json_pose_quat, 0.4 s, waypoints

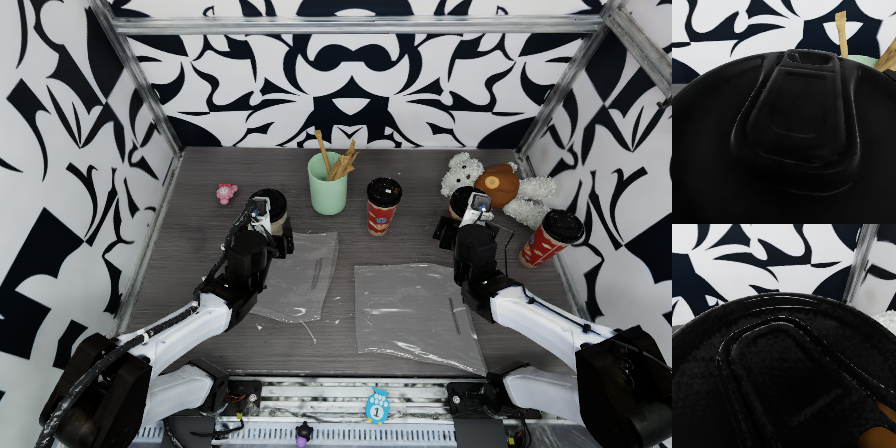R 373 -259 166, 93 -21 -30, -22 -98 -1, 77. L 357 197 168, 95 -7 -29, -7 -100 1, 78. Camera -87 41 854, 54 0 -84, 1 -100 0
{"right": {"position": [0.373, -0.259, 0.166], "rotation": [0.062, 0.800, -0.092, 0.590], "gripper": 0.077}, "left": {"position": [0.357, 0.197, 0.168], "rotation": [0.023, 0.804, -0.024, 0.594], "gripper": 0.078}}

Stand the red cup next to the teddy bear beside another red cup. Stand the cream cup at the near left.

{"right": {"position": [0.334, -0.310, 0.147], "rotation": [0.132, 0.797, -0.174, 0.563], "gripper": 0.076}, "left": {"position": [0.325, 0.260, 0.158], "rotation": [-0.070, 0.811, 0.091, 0.574], "gripper": 0.076}}
